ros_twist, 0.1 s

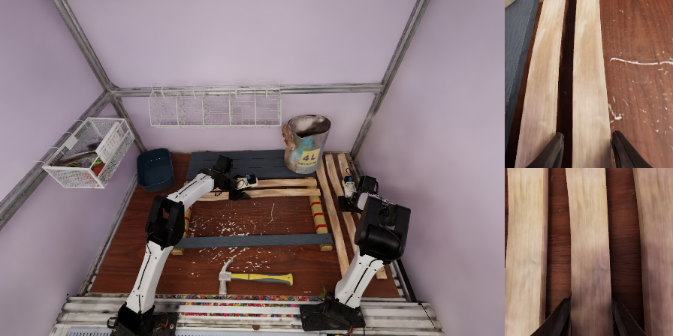R 411 -478 14, 50 -3 -87, -5 -100 0, 35. L 479 -51 48, 8 -70 -71, -99 3 -13, 45. Camera -85 -61 878, 65 -2 -76, -5 -100 -2

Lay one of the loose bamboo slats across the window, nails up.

right_twist: {linear: {x: 0.000, y: 0.000, z: 0.000}, angular: {x: 0.00, y: 0.00, z: 0.00}}
right_gripper: {position: 0.000}
left_twist: {linear: {x: -0.005, y: -0.007, z: 0.062}, angular: {x: 0.01, y: 0.03, z: -0.07}}
left_gripper: {position: 0.050}
